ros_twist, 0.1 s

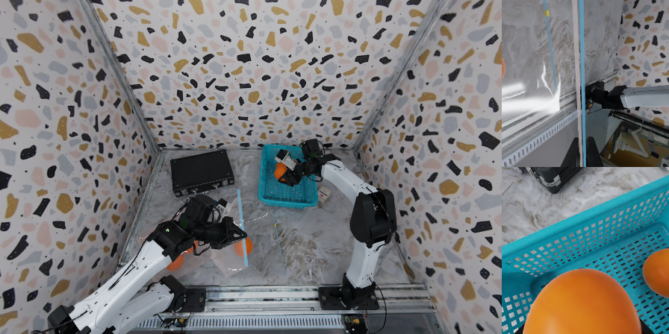R 450 -106 149, 32 55 -77, 85 -53 -2, 63. L 149 71 226, 11 -83 -55, 7 -55 84, 3. Camera -105 64 882, 64 -3 -77, -1 -100 2

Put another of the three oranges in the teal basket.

right_twist: {linear: {x: 0.074, y: -0.024, z: -0.126}, angular: {x: -0.16, y: 0.13, z: -0.30}}
right_gripper: {position: 0.060}
left_twist: {linear: {x: 0.000, y: 0.000, z: 0.000}, angular: {x: 0.00, y: 0.00, z: 0.00}}
left_gripper: {position: 0.000}
